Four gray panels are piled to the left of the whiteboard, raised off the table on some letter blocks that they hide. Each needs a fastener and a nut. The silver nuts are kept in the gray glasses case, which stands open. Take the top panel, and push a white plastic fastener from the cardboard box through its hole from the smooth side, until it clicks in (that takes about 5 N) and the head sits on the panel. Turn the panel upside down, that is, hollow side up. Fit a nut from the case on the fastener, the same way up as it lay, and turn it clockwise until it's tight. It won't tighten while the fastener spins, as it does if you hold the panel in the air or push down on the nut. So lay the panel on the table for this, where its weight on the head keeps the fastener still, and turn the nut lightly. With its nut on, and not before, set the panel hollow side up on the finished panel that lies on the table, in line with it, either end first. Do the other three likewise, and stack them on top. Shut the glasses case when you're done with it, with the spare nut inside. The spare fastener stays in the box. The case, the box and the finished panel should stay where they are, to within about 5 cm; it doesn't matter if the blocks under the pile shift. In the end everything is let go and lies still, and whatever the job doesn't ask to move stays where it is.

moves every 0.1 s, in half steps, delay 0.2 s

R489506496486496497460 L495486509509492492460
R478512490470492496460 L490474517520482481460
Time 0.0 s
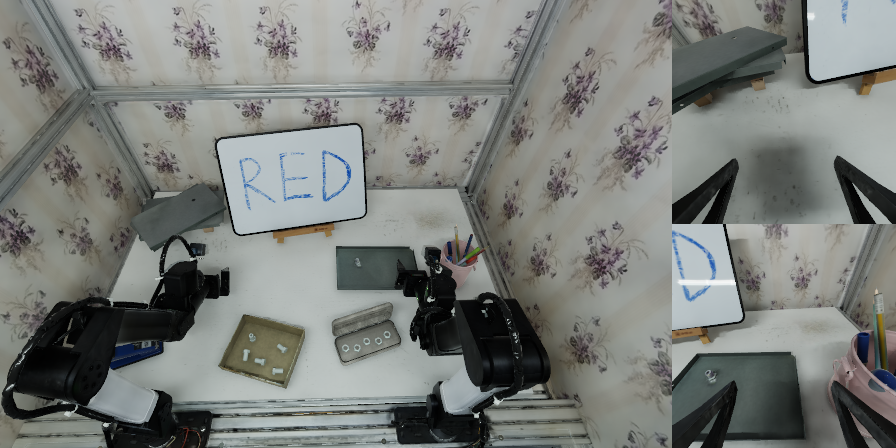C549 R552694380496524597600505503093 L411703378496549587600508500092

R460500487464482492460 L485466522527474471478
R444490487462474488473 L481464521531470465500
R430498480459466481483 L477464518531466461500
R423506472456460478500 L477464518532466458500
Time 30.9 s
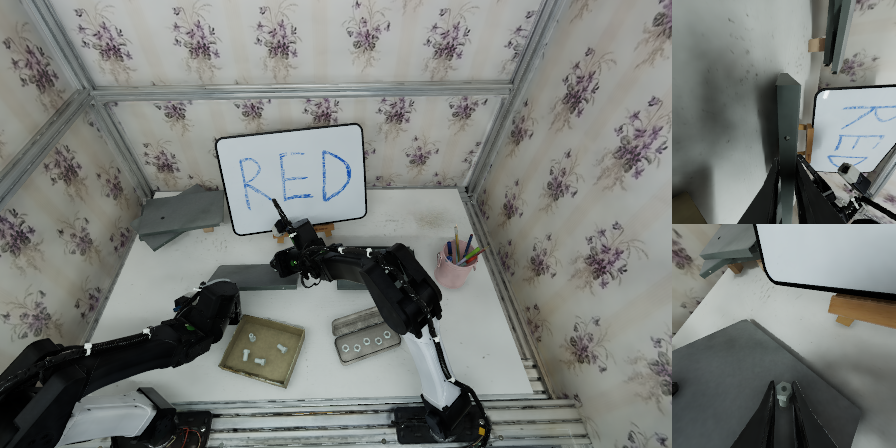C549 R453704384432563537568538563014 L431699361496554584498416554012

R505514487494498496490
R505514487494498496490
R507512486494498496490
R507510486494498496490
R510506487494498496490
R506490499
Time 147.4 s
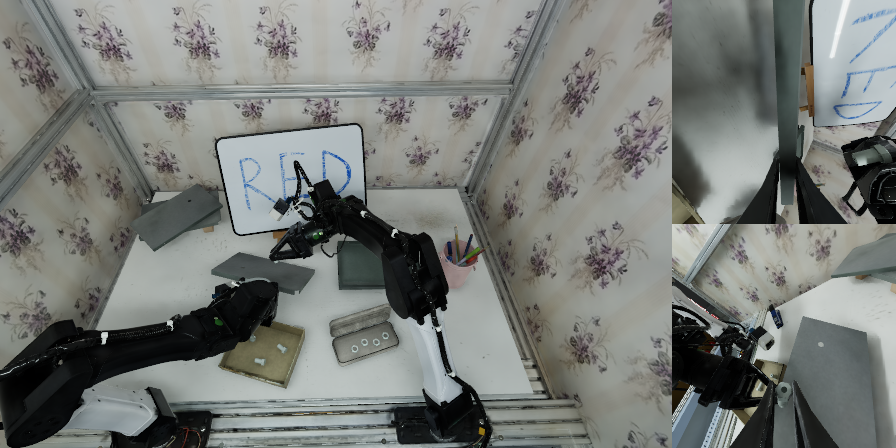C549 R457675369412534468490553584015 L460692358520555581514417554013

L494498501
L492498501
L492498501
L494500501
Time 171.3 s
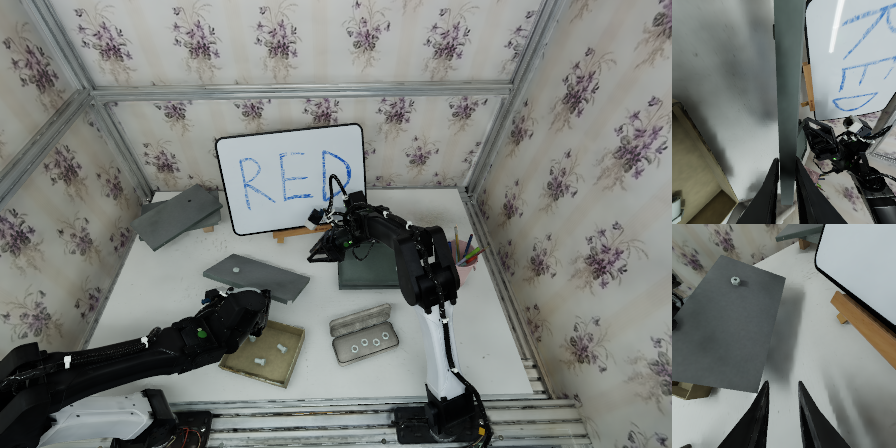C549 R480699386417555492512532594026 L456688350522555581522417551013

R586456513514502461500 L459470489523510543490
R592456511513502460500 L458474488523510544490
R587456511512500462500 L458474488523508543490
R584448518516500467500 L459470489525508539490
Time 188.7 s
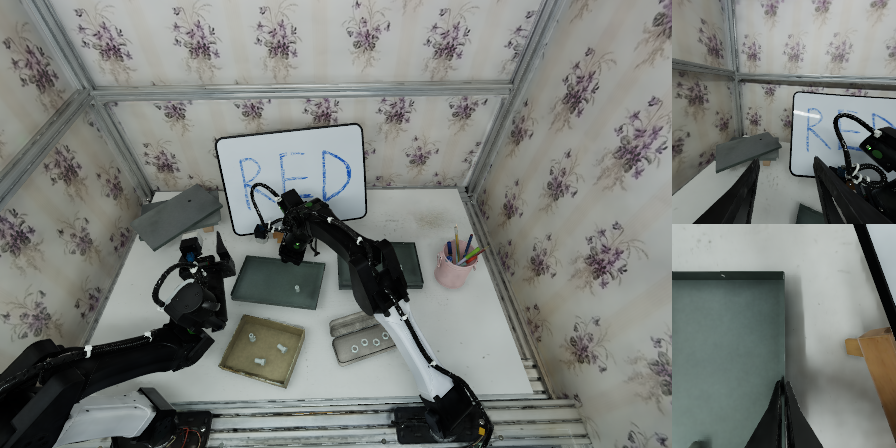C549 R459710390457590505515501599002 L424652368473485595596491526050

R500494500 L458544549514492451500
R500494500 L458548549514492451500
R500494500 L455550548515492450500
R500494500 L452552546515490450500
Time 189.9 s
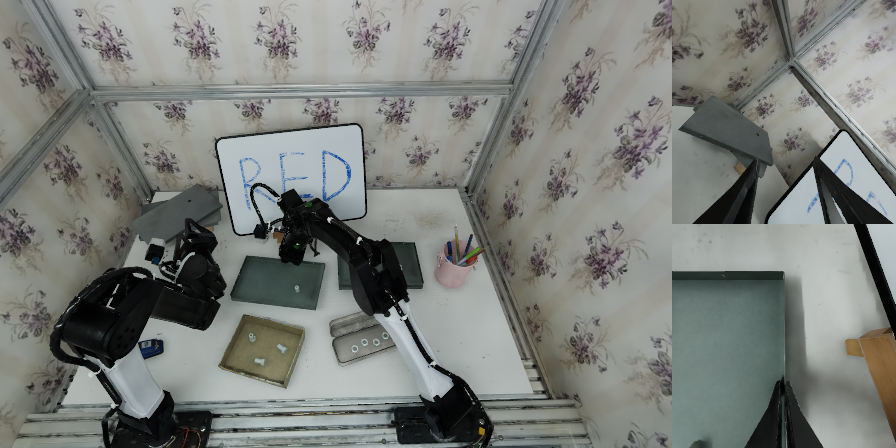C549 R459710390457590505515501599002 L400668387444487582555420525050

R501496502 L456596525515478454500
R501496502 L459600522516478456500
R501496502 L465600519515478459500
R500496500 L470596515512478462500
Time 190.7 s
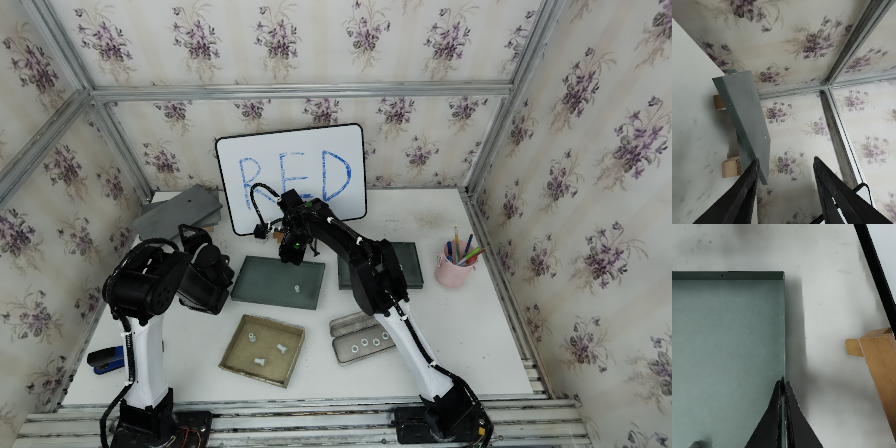C549 R459710390457590505515501599002 L391685396428494569512401504050

R500496500 L479572507488490492500
L483568505486492493500
L485566504487492495500
L483568505485492496500
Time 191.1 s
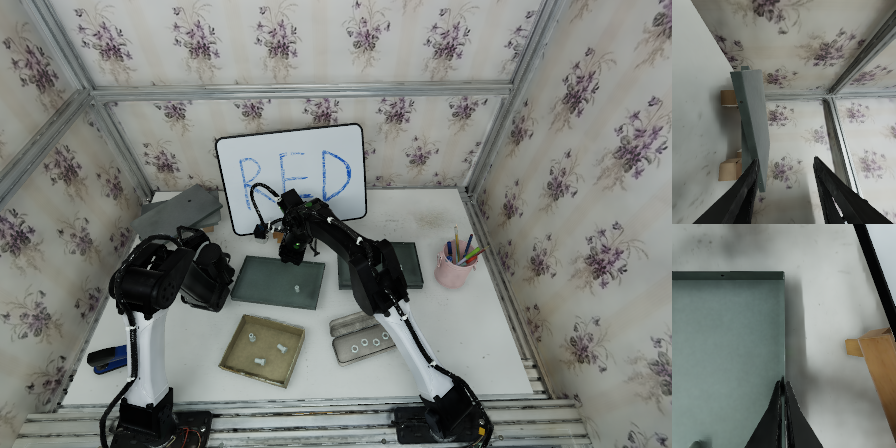C549 R459710390456590505515501599002 L389688398426495567504400497050

L482570503483492496500
L485562500482494499500
L488558497478494501500
L489556496477494503500
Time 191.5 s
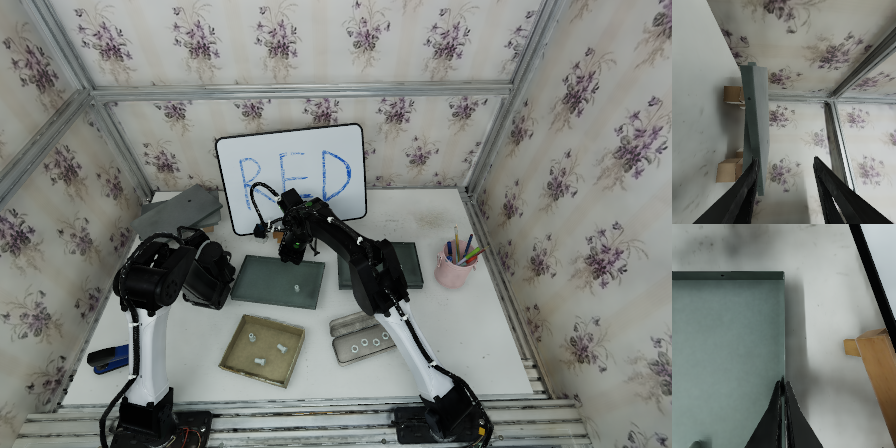C549 R459710390456590506515501599002 L388690399425495566500400493050

L489556494477494503500
L491554495477496503500
L491556493477496503500
L491550495477496503500
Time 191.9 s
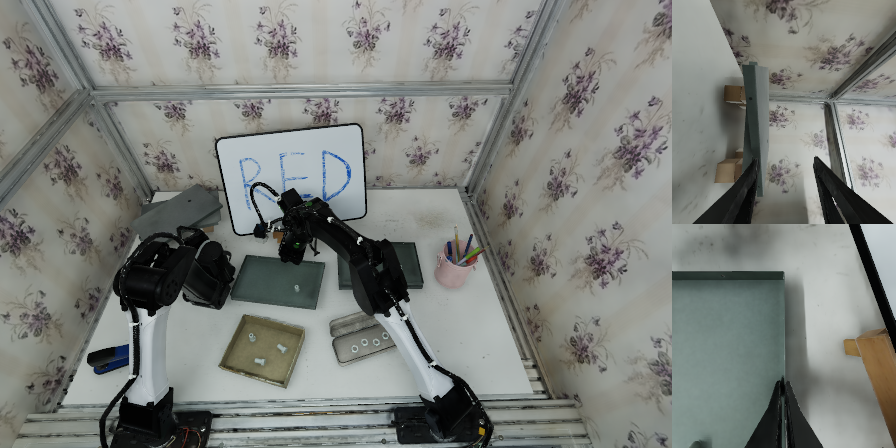C549 R459710390456590506515501599002 L388691399425496566499400492050

L493534494484496503500
L496518495490498502500
L498508496
L499504498
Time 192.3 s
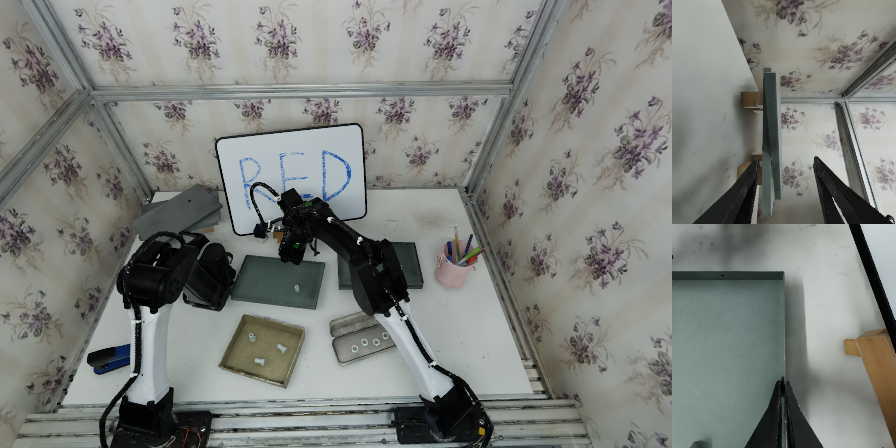C549 R459710390456590506515501599002 L387697399424500565500400500050

hold
hold
R500510500
R500518500
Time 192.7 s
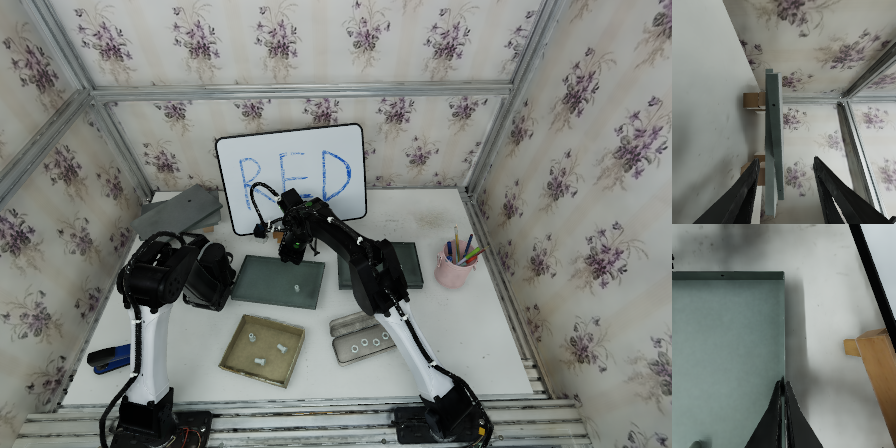C549 R459710390456590506515501599002 L387697399424501565500400502050

R498524501
R497522503
R494516507
R492516508504500505499
R492516506504500505499
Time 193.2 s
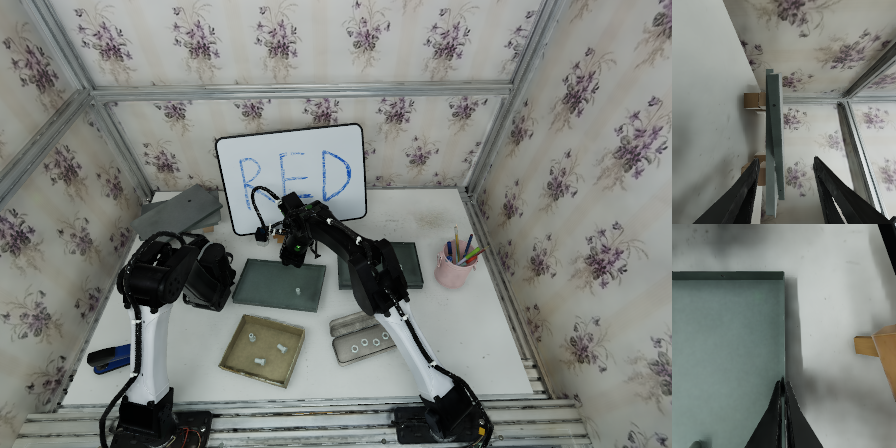C549 R459713389457590504515502599002 L387697399424501565500400502050

R492516506504500505499
R492510506
R493508505
R495508504
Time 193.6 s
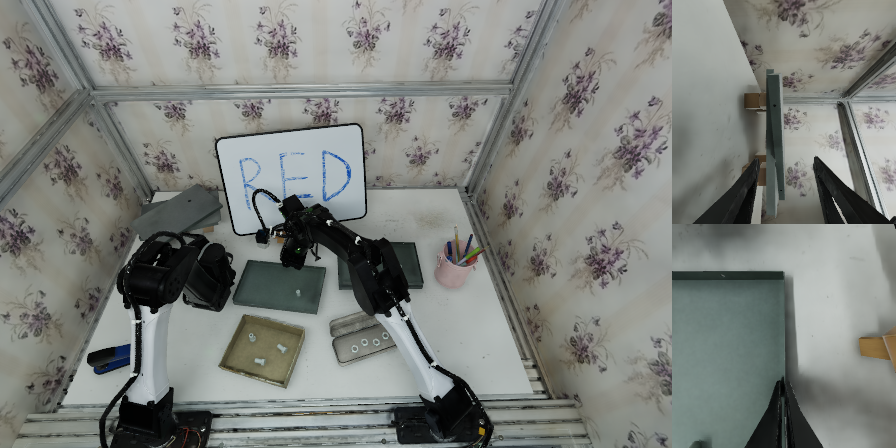C549 R459715389456590505515502599002 L387698399424501565500400502050

R495508504
R497506503
R497506503
R497508503
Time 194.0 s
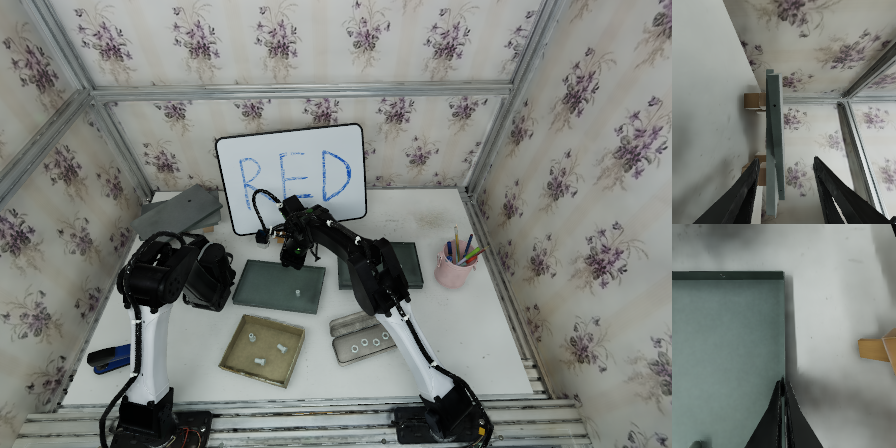C549 R459715389456590506515501599002 L387697399424501565500400502050

R498506501
R498506501
R500506500
R499504498
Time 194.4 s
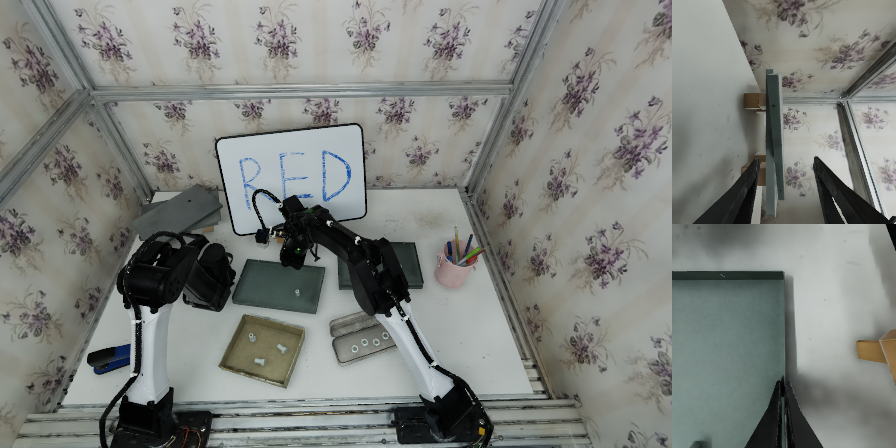C549 R459715390455589506515500599002 L387697399424501565500400502050

R499504498
R499504498
R500504500
R500504500
R500504500
hold
R500504500
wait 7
R503500501500500500527
R503498501500500500527
R509488496497500497518
R516478491494500492500
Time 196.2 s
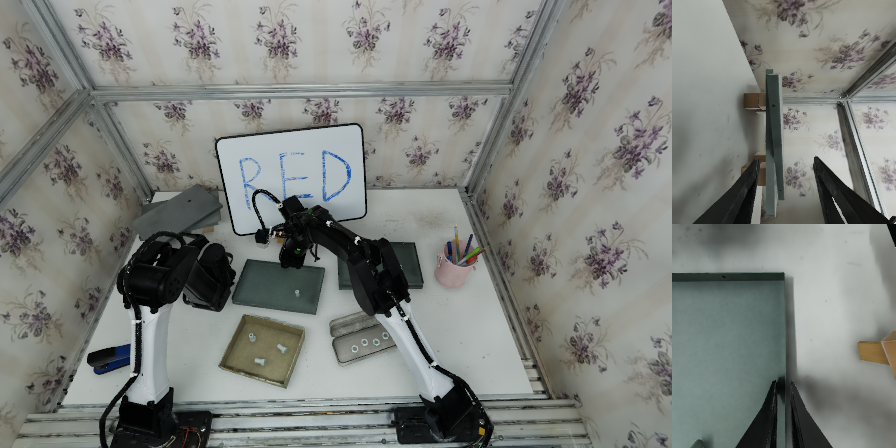C549 R458715389455589506515501599019 L387697399424501565500400502050

R521456489495500489500
R527444486496500486500
R557440471502494480500
R585434459509488475500
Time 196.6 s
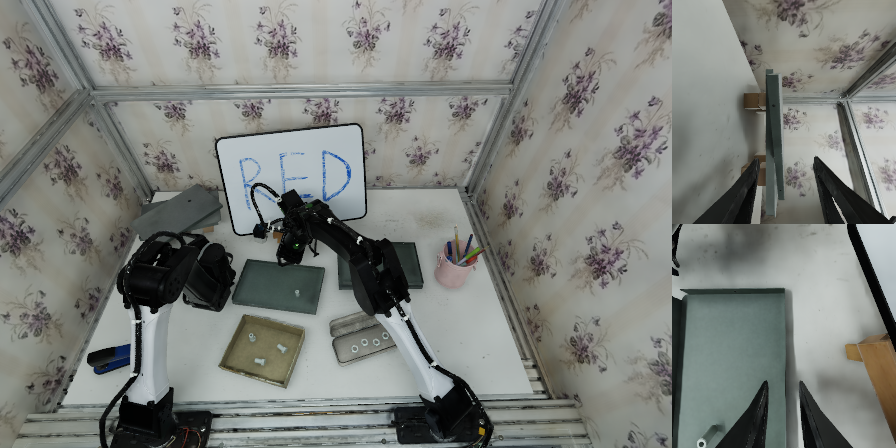C549 R457709390453588505515502599028 L387697399424501565500400502050

R604442449512484473500
R605446451515482474500
R600460455516482476500
R579486475512488477500
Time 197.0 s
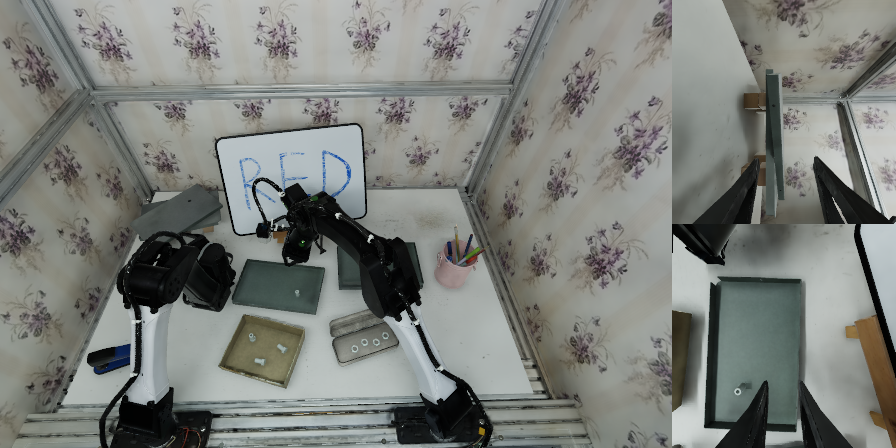C549 R465699382459591504510500600028 L387697399424501565500400502050

R580498472511488476500
R584498468511488476500
R598492456511486476500
R577484476514490481500
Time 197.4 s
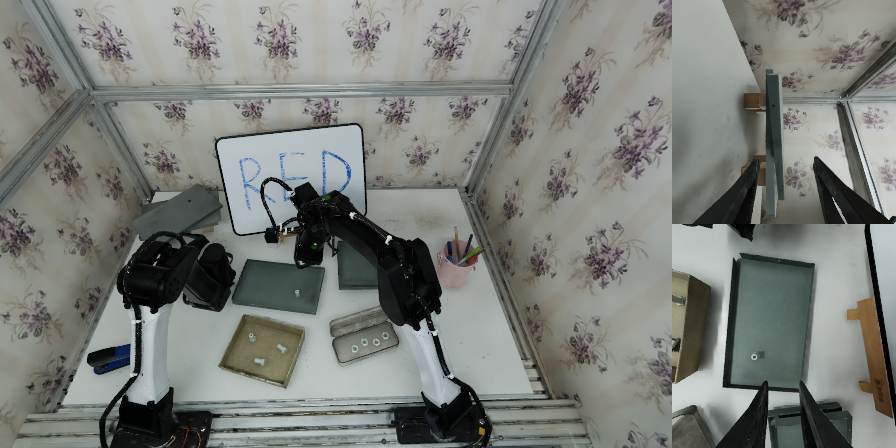C549 R474694376464593505503496600028 L387697399424501565500400502050

R575480477516490482500
R578488469515488480500
R595496453512488477500
R576494470512490482500
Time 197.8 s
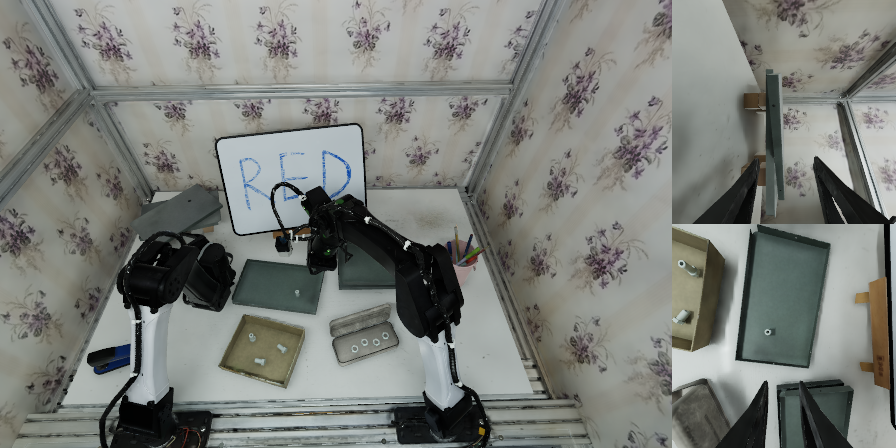C549 R483690369468595507498491600028 L387697399424501565500400502050

R575492472514490483500
R579496466514488481500
R592502452514488477500
R574498468511490480500
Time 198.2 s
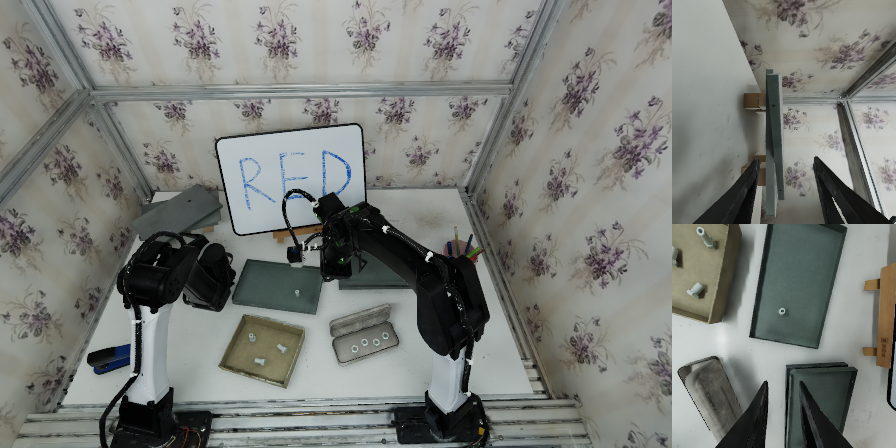C549 R492688363472595510493487599028 L387697399424501565500400502050

R574498468514490481500
R579504462513490479500
R596510446512490477500
R576504465511492480500
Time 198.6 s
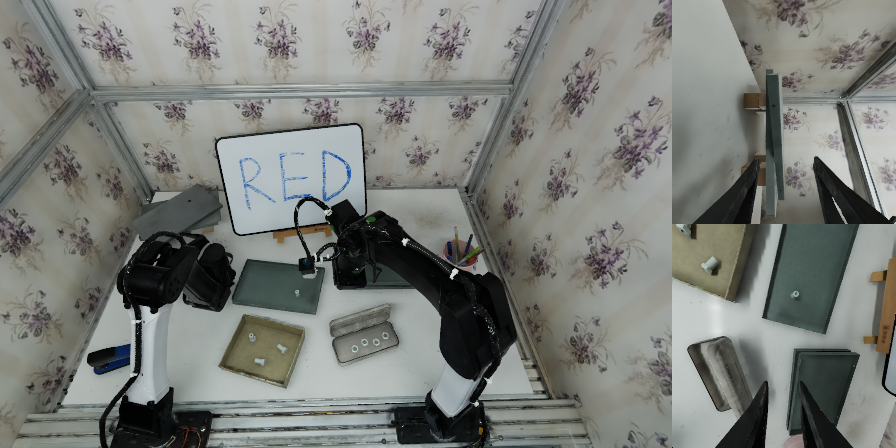C549 R501686356474596514488482598028 L387697399424501565500400502050

R575504466511490480500
R580512457510490478500
R594518440509490476500
R576512459508492479500
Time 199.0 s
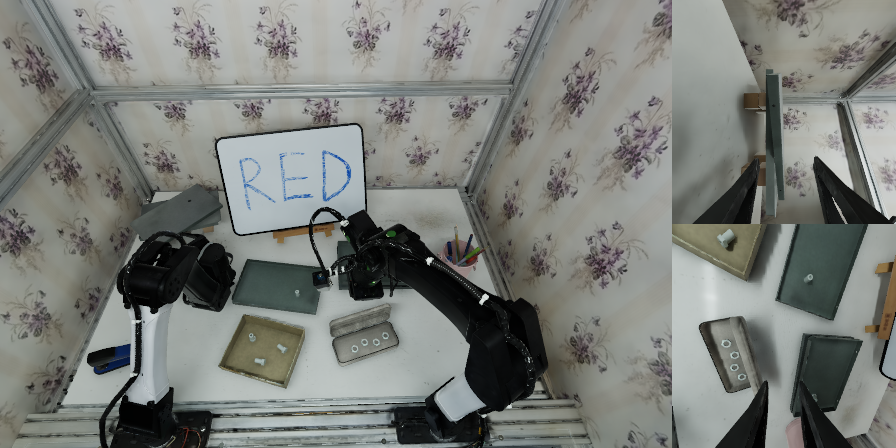C549 R509684349477595519483477596028 L387697399424501565500400502050

R576512459510492478500
R580520453509490476500
R595526438509490475500
R577516456508492477500
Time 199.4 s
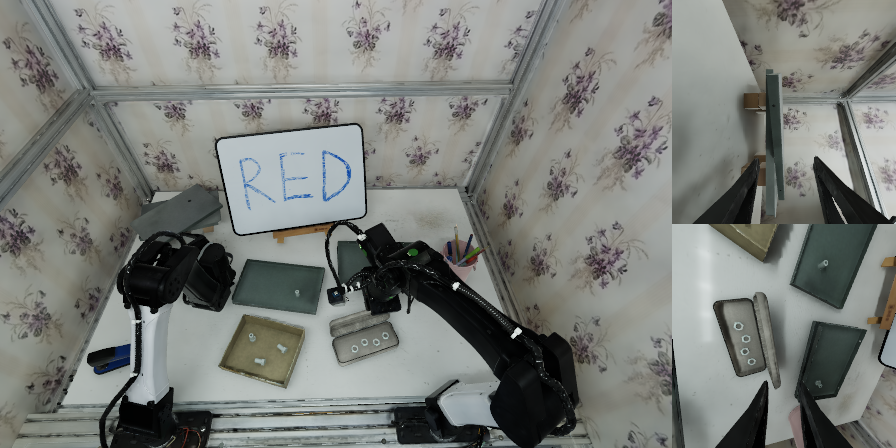C549 R517683342479595523479472594028 L387697399424501565500400502050

R568540466501490478500
R564572471495488474500
R555594481486490471500
R536584498485492474500
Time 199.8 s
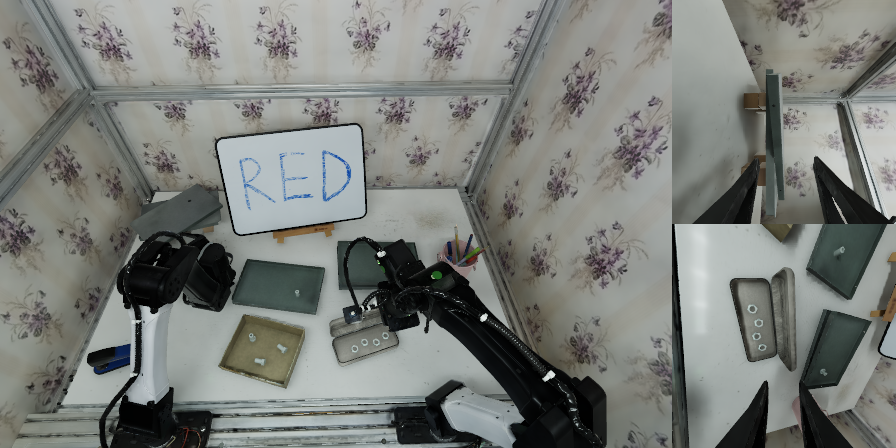C549 R526685335481594527475469592028 L387697399424501565500400502050

R520570515487494480500
R519556514490496482500
R522550506490498482500
R522544501490498482500
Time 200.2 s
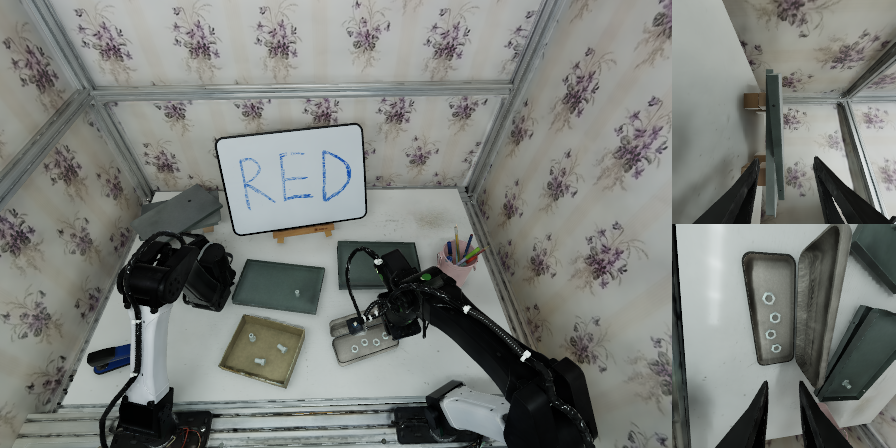C549 R529696335487598518470479593028 L387697399424501565500400502050

R523546499488498481500
R526542495488498481500
R526538495488498483500
R528536494490498482500
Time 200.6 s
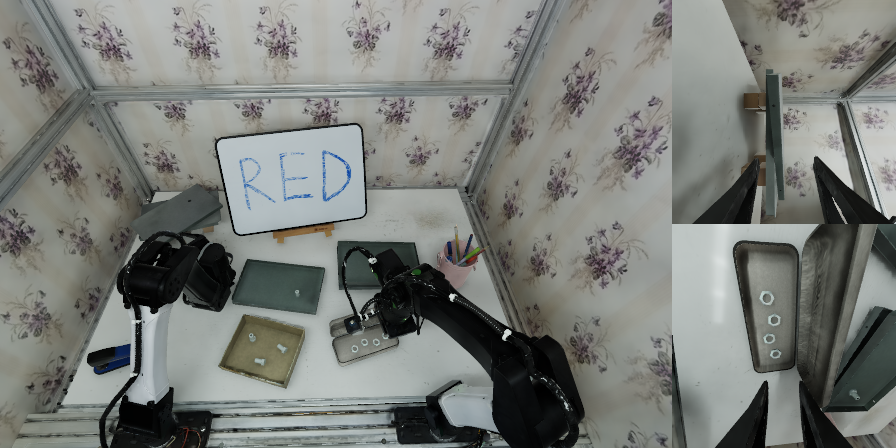C549 R528700336490599513469484594028 L387697399424501565500400502050

R528536494490496482500
R527536493488496483500
R527530493491496484500
R527524491494498485500
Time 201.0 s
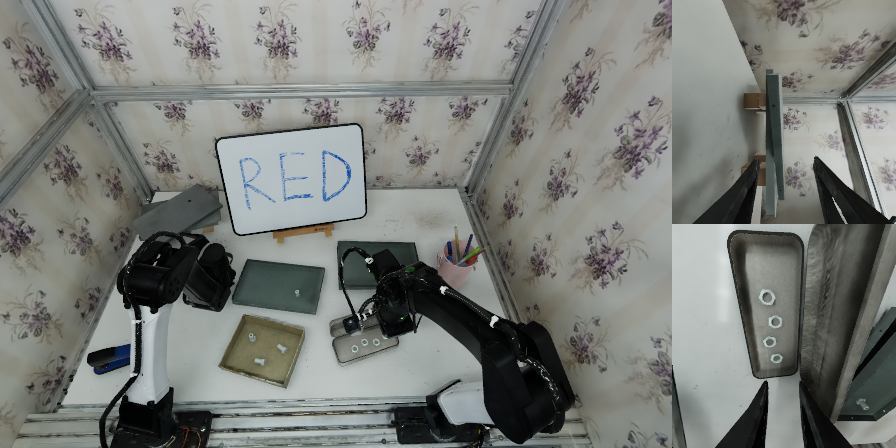C549 R528704337492599510469488594028 L387697399424501565500400502050

R527516491496498486500
R526516489496498486500
R528516488494498487500
R528516488494496487500
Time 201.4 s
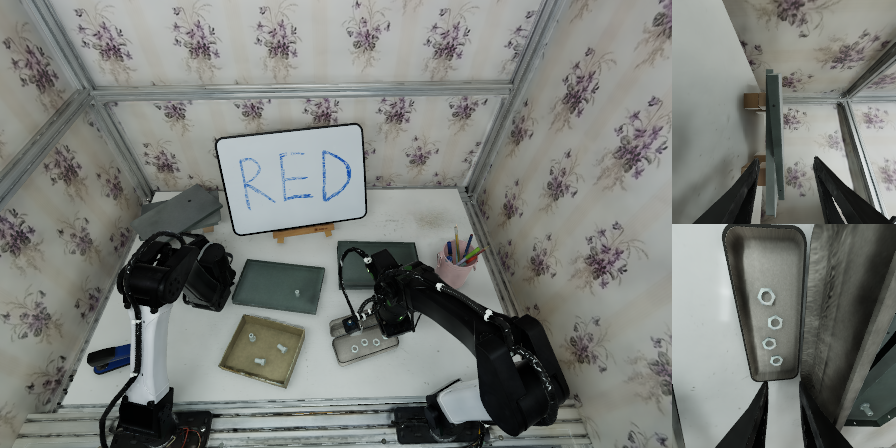C549 R528705337493599508469490594028 L387697399424501565500400502050

R526516489494498487500
R519514489495498489500
R512508493497498493500
R507502495
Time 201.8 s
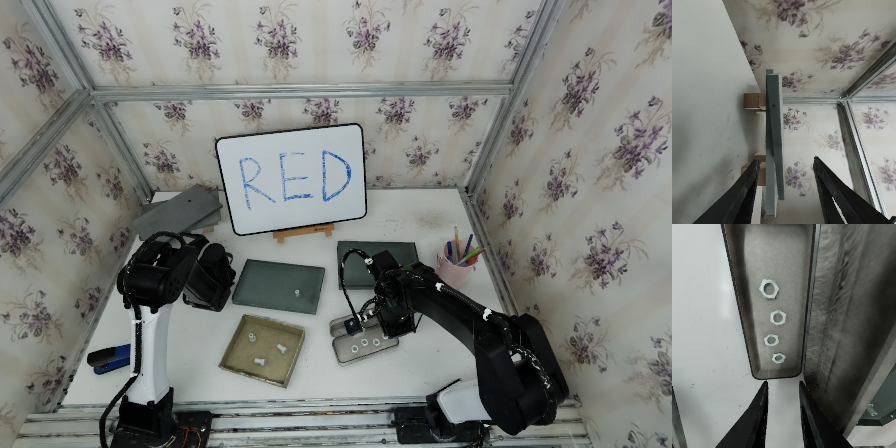C549 R530706337496600508468491594028 L387697399424501565500400502050

R503500497
R502500495
hold
hold
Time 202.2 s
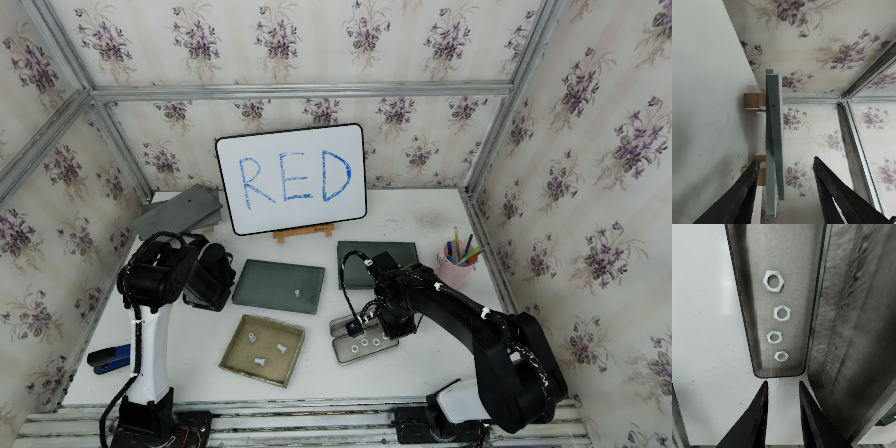C549 R531707336498600508467492594028 L387697399424501565500400502050

hold
hold
hold
hold
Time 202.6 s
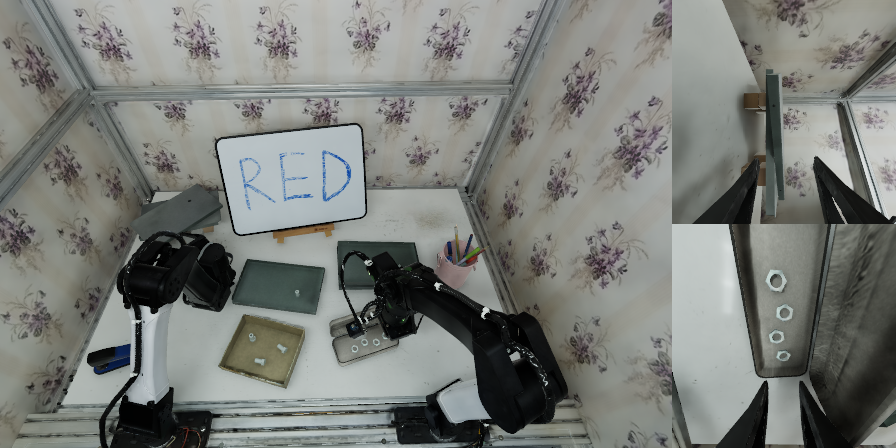C549 R531707336499600507467493594028 L387697399424501565500400502050

R492516506503500503500
R485528511506500504500
R482534514507500506500
R483530516507502506500
R485524515507502506500
R486520513507502506500
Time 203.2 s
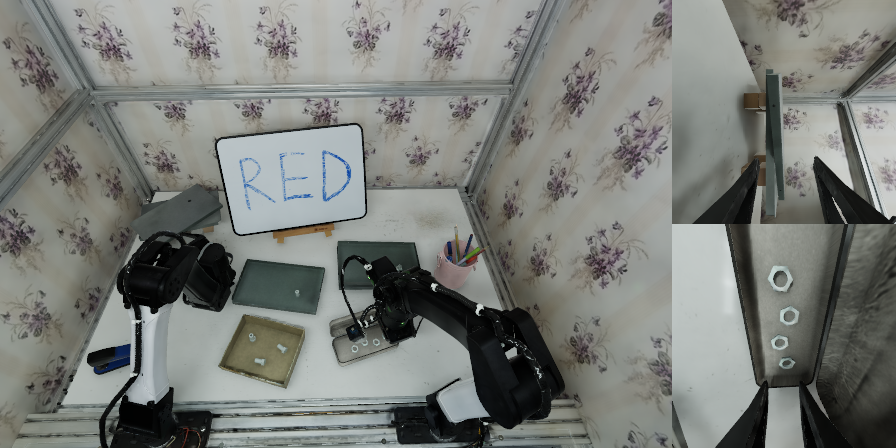C549 R532711335499600506467494594028 L387697399424501565500400502050

R488518507506502504500
R489516505503502503500
R490516502
R494516501501500502500
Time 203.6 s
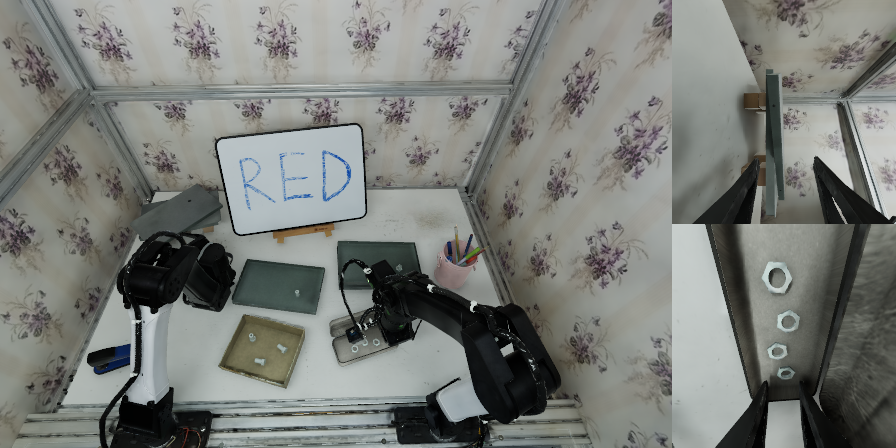C549 R531714336499600507467493594028 L387697399424501565500400502050

R494512501
R492506506
R492504506
R492504506
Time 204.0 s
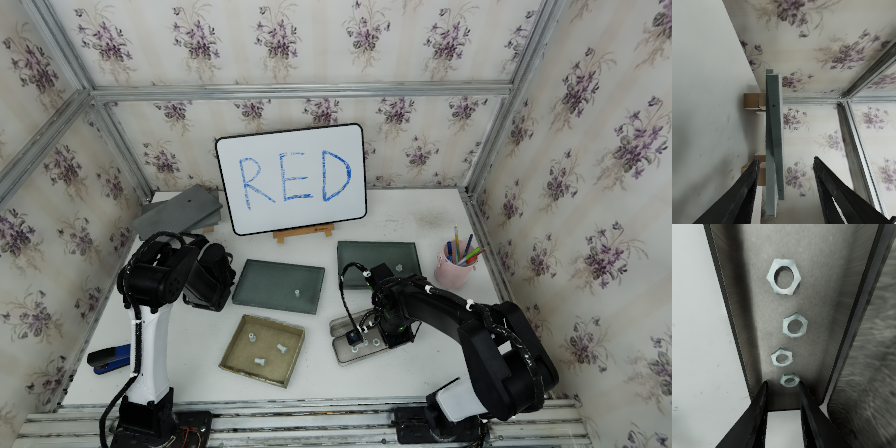C549 R532716335499600506467494594028 L387697399424501565500400502050

R492504506
R493504503
R493504503
R493504503
R493504503
R493500503
R493496503
R493496503
R493496503
R493496503501502502483
R493496503501502502483
R494496501499500503491
R497496497
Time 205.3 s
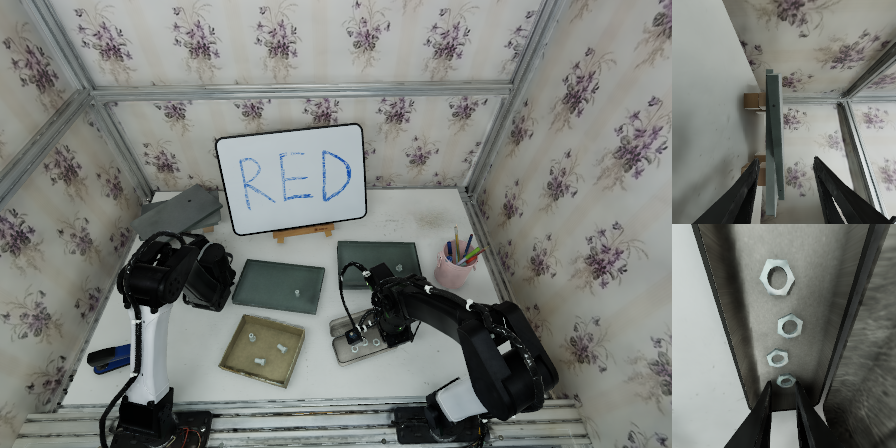C549 R531716336499600508467492594018 L387697399424501565500400502050

R497496497
R497496497
R499496498498500501506
hold
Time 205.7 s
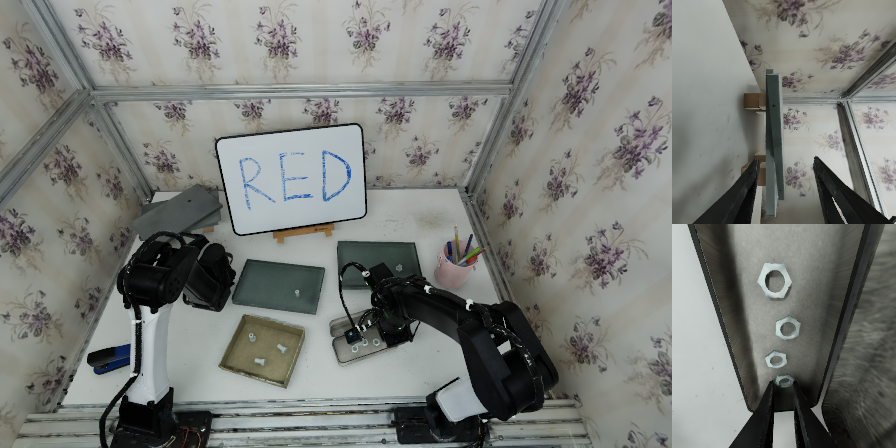C549 R531716336498600508467492594016 L387697399424501565500400502050

R502496504
R502498506
R502498506
R503500503
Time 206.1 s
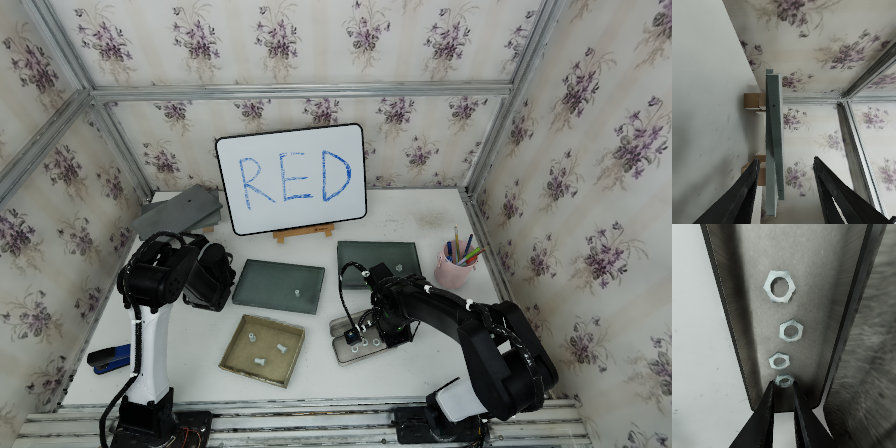C549 R530716335498600506467493594016 L387697399424501565500400502050

R503500503
R503500503
R503500503
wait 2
R511458485493500494500
R519418468485500491500
R510380472487504495500
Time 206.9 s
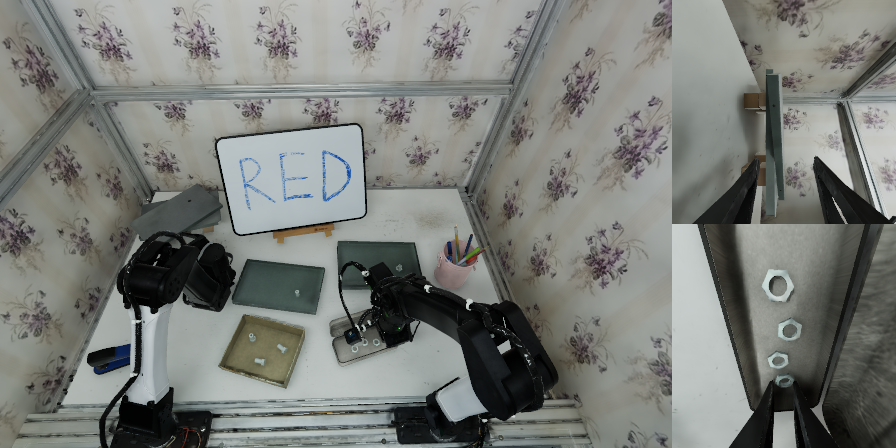C549 R531716335498600506467494594016 L387697399424501565500400502050

R501366476490508498500
R479390487494520502500
R457414497497530508500
R442446507497540512500
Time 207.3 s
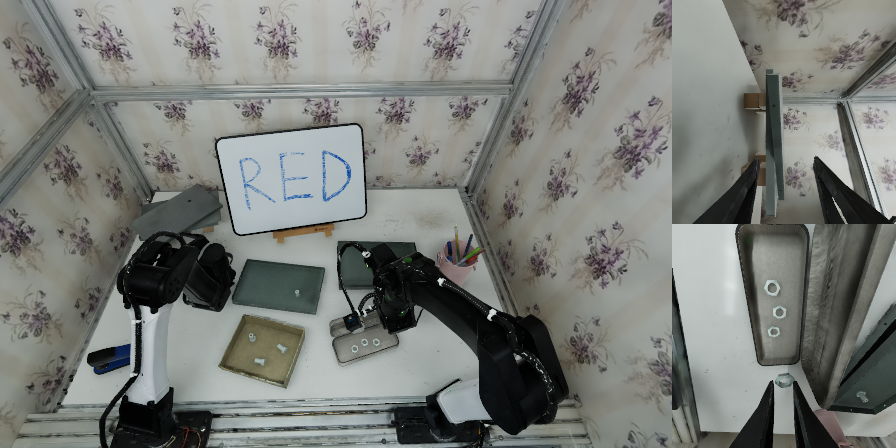C549 R530700336498600506468494595016 L387697399424501565500400502050

R432466518495546513500
R445484515494540511500
R440494522495540513500
R434496528497544514500
